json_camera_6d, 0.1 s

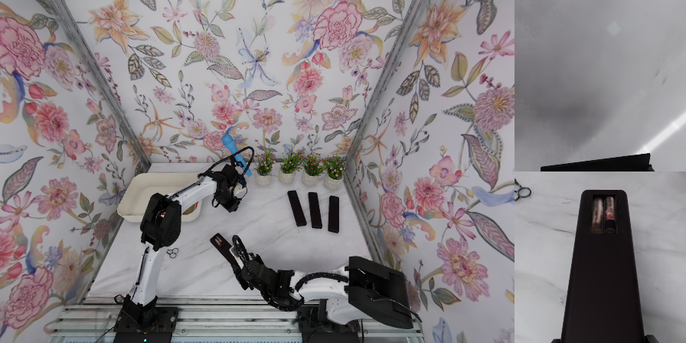R -69 333 760, -61 -6 79, 70 -52 49, 47. L -123 163 971, 17 55 82, 73 49 -48, 53. Camera 870, 0 -68 -73
{"right": {"position": [-0.069, 0.333, 0.760], "rotation": [-0.380, -0.853, -0.358, 0.699, -0.518, 0.492], "gripper": 0.047}, "left": {"position": [-0.123, 0.163, 0.971], "rotation": [0.667, -0.674, 0.317, 0.726, 0.494, -0.479], "gripper": 0.053}}

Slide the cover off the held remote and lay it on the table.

{"right": {"position": [-0.066, 0.334, 0.764], "rotation": [-0.393, -0.851, -0.348, 0.708, -0.521, 0.476], "gripper": 0.001}, "left": {"position": [-0.113, 0.180, 0.997], "rotation": [0.680, -0.681, 0.272, 0.700, 0.494, -0.516], "gripper": 0.048}}
